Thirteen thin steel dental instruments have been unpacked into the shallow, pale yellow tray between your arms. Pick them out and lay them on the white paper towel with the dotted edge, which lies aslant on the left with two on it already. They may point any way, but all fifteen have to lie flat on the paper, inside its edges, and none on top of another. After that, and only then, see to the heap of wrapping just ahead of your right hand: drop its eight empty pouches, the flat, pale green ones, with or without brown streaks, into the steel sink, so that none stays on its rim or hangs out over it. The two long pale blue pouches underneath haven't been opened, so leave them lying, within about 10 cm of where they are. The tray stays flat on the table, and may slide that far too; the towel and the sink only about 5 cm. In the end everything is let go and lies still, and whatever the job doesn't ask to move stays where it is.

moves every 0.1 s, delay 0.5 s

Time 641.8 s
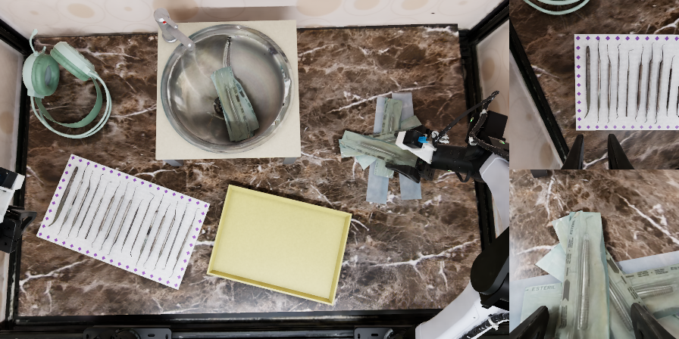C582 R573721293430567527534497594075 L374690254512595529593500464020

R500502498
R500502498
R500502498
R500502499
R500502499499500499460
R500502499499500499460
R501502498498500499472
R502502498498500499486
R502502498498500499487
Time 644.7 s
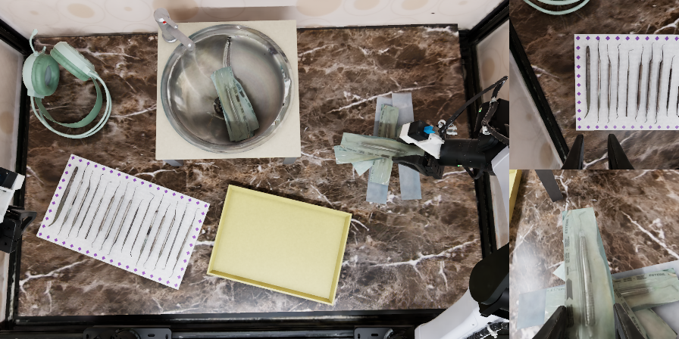C582 R571708290432570520534507594043 L374690254512595529593500464020

R500501502
R501502501
R501503501
R500503500
R500504499
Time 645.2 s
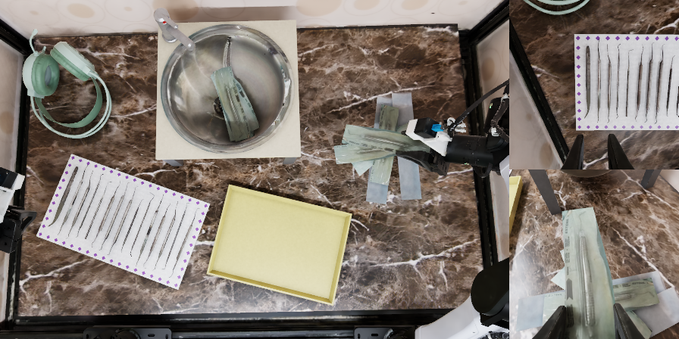C582 R571700293431567526534499594043 L374690254512595529593500464020

R500504499
R500504499
R500504499
R500504499
R493494501499503500490
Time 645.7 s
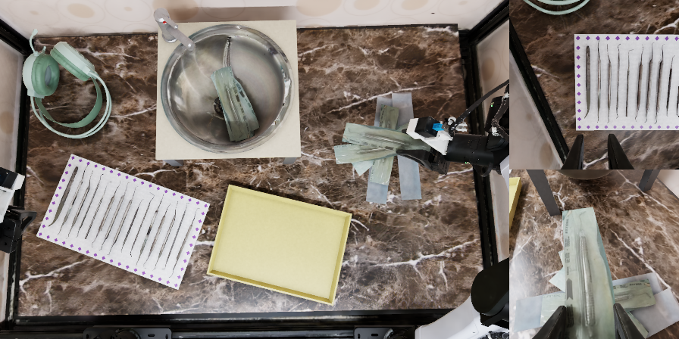C582 R571700293431567526534498594043 L374690254512595529593500464020

R486484503499506500490
R474466506499511500490
R466449508501515500490
R461438512502519499490
R460438515502521498490
R463455517499522498490
R467470517498521498490
R472479518498521498490
R486485515500517497490
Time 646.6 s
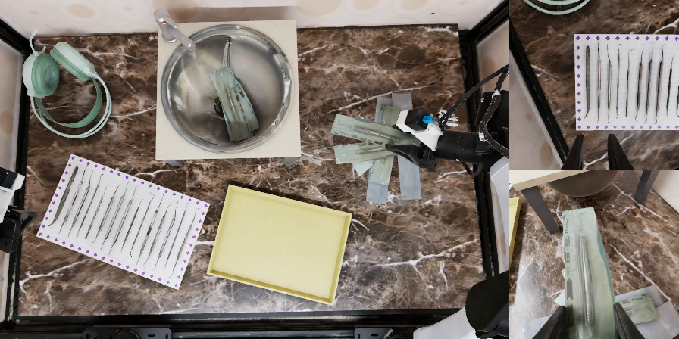C582 R560689295432566532542499591043 L374690254512595529593500464020

R484484515502517497490
R479482517504517497490
R469480518505518497490
R477481515506514498490
R479481518507516498490
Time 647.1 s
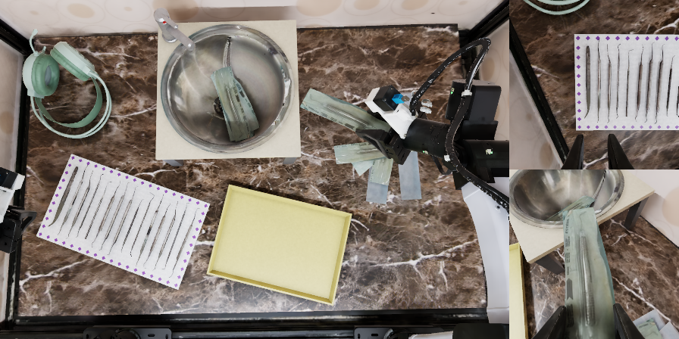C582 R542677299438568540557503582043 L374690254512595529593500464020

R479481521508518498490
R472481524508519498490
R476481521509515499490
R476482524509516499490
R476488528508518499490
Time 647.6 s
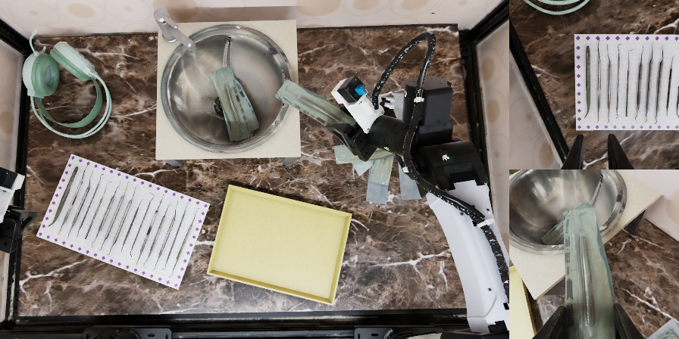C582 R530677300445571544566505575043 L374690254512595529593500464020

R470490530507519499490
R475492525507515499490
R476491524507516500490
R476489526507518500490
R470487529507519500490
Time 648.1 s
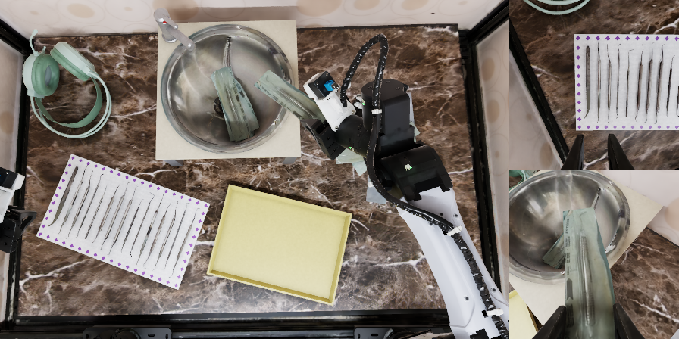C582 R518674303453571552576502565043 L374690254512595529593500464020

R475489522507515500490
R476494519505516499490
R478495520504518499490
R470493524505519499490
R478495517505516499490
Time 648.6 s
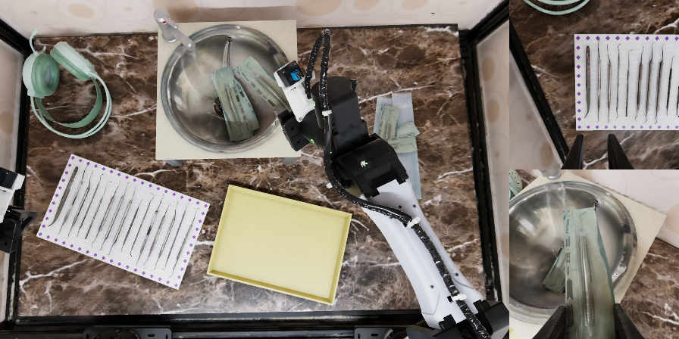C582 R503674308460571559583501555043 L374690254512595529593500464020

R480501514506515500490
R486504515508516500490
R484501520511517501490
R482499519512515502490
R485494518512513503490
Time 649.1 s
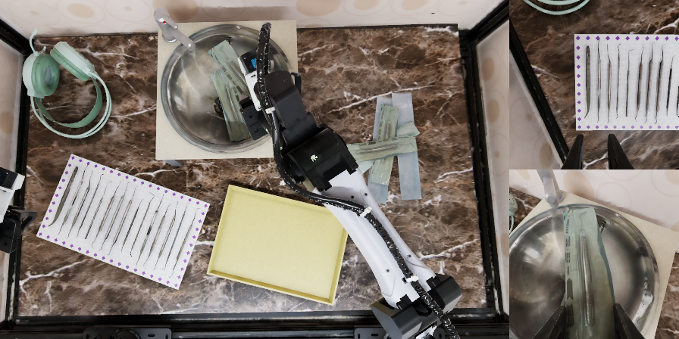C582 R487673312467570564589501546043 L374690254512595529593500464020

R491492518511511503490
R497490519511510504490
R499491518510508503490
R499494516509507503490
R498499514508507502490
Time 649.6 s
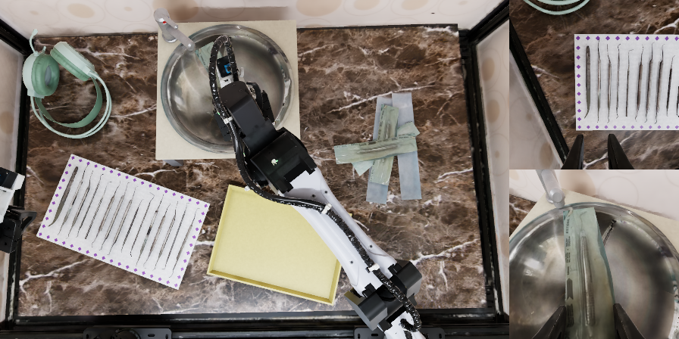C582 R479680312475570567593498536043 L374690254512595529593500464020

R498503514507506501490
R498506513507506501490
R498505511507506501490
R499501511507506501490
R500497511507505501490
